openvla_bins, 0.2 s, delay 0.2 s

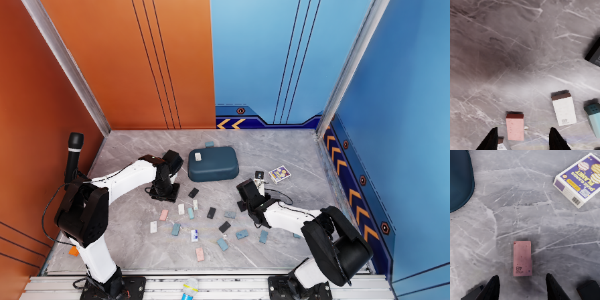R 125 188 911, 11 -7 99, 99 11 -10, 44. L -229 199 899, -4 61 79, 99 14 -6, 47. Camera 872, -1 -65 -76

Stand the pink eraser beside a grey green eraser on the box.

128 128 128 128 128 128 118 127 130 128 124 128 128 127
